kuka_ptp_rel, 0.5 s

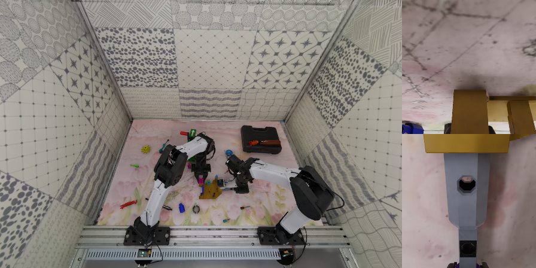R joints 39 95 55 -49 0 -52, 211 -136 30, -1 0 -100, 100 0 -1, 15. L joints -36 133 105 -86 17 -33, 252 61 40, -50 -1 -86, 2 -100 1, 24. Camera -116 76 888, 64 -1 -77, 0 -100 2

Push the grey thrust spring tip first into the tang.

R: PTP_REL {A1 0.40, A2 0.17, A3 0.57, A4 -0.59, A5 0.13, A6 0.68}
R: GRIP(0.0)
L: GRIP(0.0)
